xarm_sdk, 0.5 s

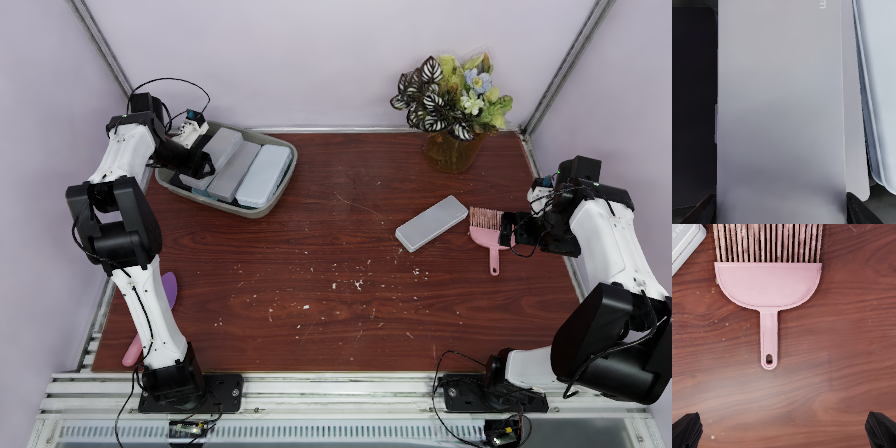R 278 -392 143, 25 -5 -97, -19 -98 0, 94. L 514 359 116, 39 -24 -89, -41 -91 6, 69. Camera -111 10 846, 53 0 -85, 0 -100 0
right.set_servo_cartesian([278.0, -392.3, 142.6, 180.0, -14.5, -11.0])
right.set_gripper_position(849)
left.set_servo_cartesian([514.0, 359.0, 116.0, 176.1, -27.0, -22.4])
left.set_gripper_position(618)

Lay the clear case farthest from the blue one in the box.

right.set_servo_cartesian([278.2, -392.3, 142.6, 179.9, -14.5, -11.1])
right.set_gripper_position(850)
left.set_servo_cartesian([539.9, 375.3, 116.4, 172.7, -27.7, -18.2])
left.set_gripper_position(442)
